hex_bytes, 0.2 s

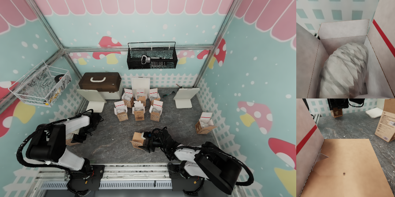R -43 721 217, -91 37 18, 22 5 97, 69. L -513 721 252, -84 51 -16, -17 3 99, 71. Camera 795, 0 77 63, 100 0 0

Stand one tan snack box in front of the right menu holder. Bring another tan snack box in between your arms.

7FD7F88048077F880653C80A8027FF8008008005B8
